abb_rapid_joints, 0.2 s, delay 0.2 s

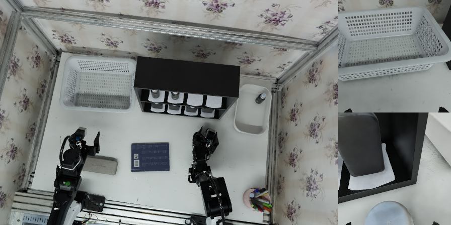R joints 21 115 35 55 30 14, 430 -214 42, 93 -16 -34, -18 -98 -3, 69. L joints 0 43 30 -11 1 0, 297 301 195, 91 0 -42, 0 -100 0, 74. Camera 157 -62 1481, 22 4 -97, 20 -98 1
T_ROB_R: MoveAbsJ [21.3,115.2,35.0,55.5,30.3,14.3], vmax, fine, tool0;
T_ROB_R: g_MoveTo 68.7;
T_ROB_L: MoveAbsJ [0.1,43.4,29.5,-11.3,0.9,-0.4], vmax, fine, tool0;
T_ROB_L: g_MoveTo 74.3;

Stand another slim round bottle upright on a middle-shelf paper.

T_ROB_R: MoveAbsJ [22.3,121.6,32.4,71.0,32.5,9.5], vmax, fine, tool0;
T_ROB_R: g_MoveTo 69.3;
T_ROB_L: g_MoveTo 74.0;
